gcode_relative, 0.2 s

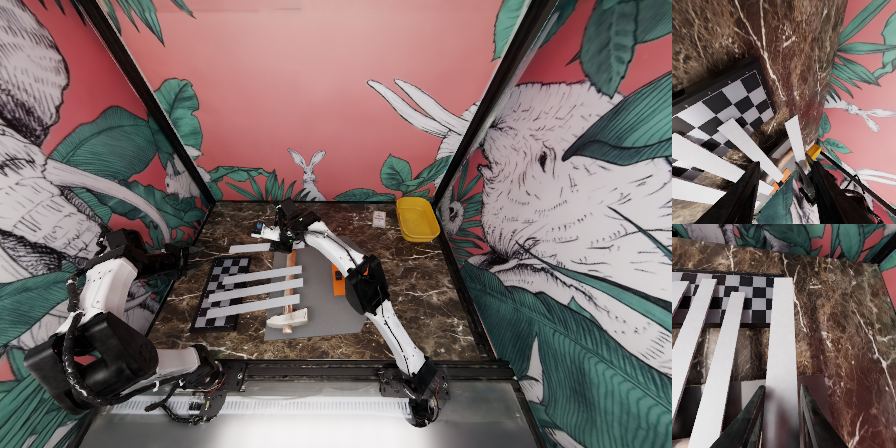R 386 175 137, 6 68 -73, 99 4 12, 30. L 306 393 176, 61 -36 -71, 73 -9 67, 49. Camera -43 -67 796, 64 1 -77, 3 -100 1

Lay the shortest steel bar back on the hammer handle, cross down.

T1 G91 G1 X-1.2 Y3.7 Z-8.9 A-0.8 B-0.6 C0.7 S0.0
T2 G91 G1 X-0.5 Y0.2 Z-0.4 A0.1 B0.2 C0.0 S50.4
